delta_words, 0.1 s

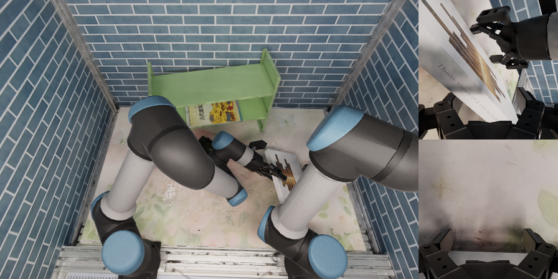R 420 984 402, 17 98 3, 17 0 -99, 85. L 260 895 407, 81 50 -31, 36 -83 -42, 65. Camera 1000, -1 83 55, 100 2 0

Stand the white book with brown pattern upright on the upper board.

R open 1 L away 9 tipnear 6 ccw 6 tipleft 2 close 13
